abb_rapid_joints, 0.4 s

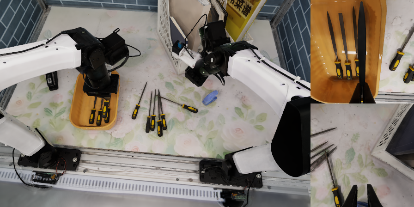R joints 21 85 59 -37 -10 -36, 316 -153 116, 34 32 -88, 84 -53 13, 16. L joints -40 92 69 -68 1 -43, 207 128 104, -2 1 -100, 5 -100 -1, 5. Camera -96 -63 710, 43 3 -90, 9 -100 0
T_ROB_R: MoveAbsJ [21.0,84.6,58.8,-37.3,-10.0,-36.5], vmax, fine, tool0;
T_ROB_R: g_MoveTo 15.8;
T_ROB_L: MoveAbsJ [-39.9,91.9,69.2,-68.0,0.9,-42.9], vmax, fine, tool0;
T_ROB_L: g_MoveTo 4.6;

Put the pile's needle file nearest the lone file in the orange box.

T_ROB_R: MoveAbsJ [33.7,94.4,68.9,-57.1,-1.1,-33.3], vmax, fine, tool0;
T_ROB_R: g_MoveTo 17.2;
T_ROB_L: MoveAbsJ [-35.9,83.9,62.9,-65.0,-2.2,-39.6], vmax, fine, tool0;
T_ROB_L: g_MoveTo 0.0;
